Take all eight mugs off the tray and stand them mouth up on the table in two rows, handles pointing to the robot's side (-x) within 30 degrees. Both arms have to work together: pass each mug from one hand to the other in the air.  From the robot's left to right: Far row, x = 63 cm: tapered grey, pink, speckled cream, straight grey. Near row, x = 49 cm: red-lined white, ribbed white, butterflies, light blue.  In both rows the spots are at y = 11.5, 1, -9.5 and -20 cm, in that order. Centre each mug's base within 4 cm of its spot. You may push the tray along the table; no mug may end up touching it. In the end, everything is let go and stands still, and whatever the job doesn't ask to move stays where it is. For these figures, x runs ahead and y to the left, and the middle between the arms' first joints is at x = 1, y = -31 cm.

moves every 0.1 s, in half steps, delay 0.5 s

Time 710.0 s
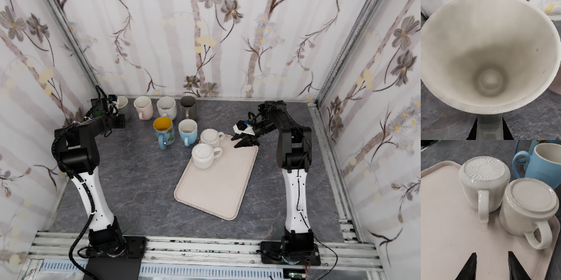C555 R527713387416549476471496596034 L393721428499573569600502499013

R500498504
R500500504
hold
hold
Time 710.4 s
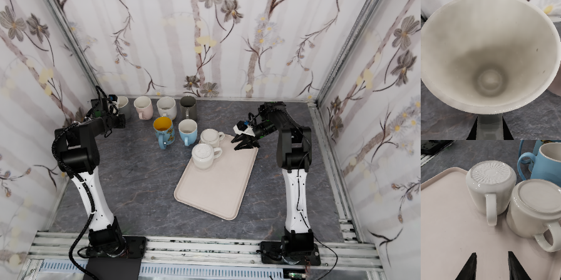C555 R528713385416548474471501596034 L393721428500572569600501499013

hold
hold
hold
R485510510508502498500 L499502498
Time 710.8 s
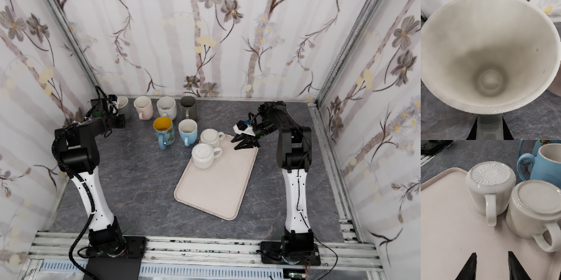C555 R528712385416548474471501596034 L393721428500572569600501499013

R467516519515504499500 L496504497
R448532513515506499500 L498506496498500501528
R429532502516506501500 L498506496498500501528
R421520495514504502500 L498506496498500501521
R421510495513504504500
R436500498512502505500 L498492487498500501500
